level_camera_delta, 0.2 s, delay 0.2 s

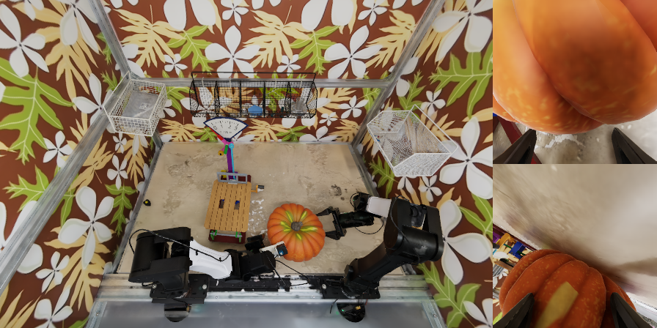R 307 828 339, -78 61 9, 28 47 -84, 74. L 78 831 258, 46 62 63, 38 50 -78, 74. Camera 881, 0 78 63, 100 0 0

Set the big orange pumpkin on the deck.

R493496499501501501501 L519488504500501493501
